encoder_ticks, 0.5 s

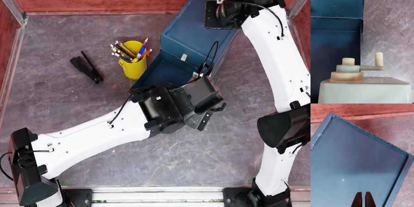R joints 19 116 130 -72 13 20, 472 -180 272, 56 -6 -82, -8 -100 2, 3. L joints -64 106 99 -52 -18 -27, 243 -92 205, 49 -31 -82, -54 -84 -1, 78. Camera -18 0 822, 39 1 -92, -1 -100 -1
2264,3372,3532,1230,2196,2271,3,1314,3252,3179,1451,1843,1737,78

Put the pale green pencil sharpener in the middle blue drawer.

2264,3372,3532,1230,2196,2271,2,1423,3223,3129,1514,1904,1851,38
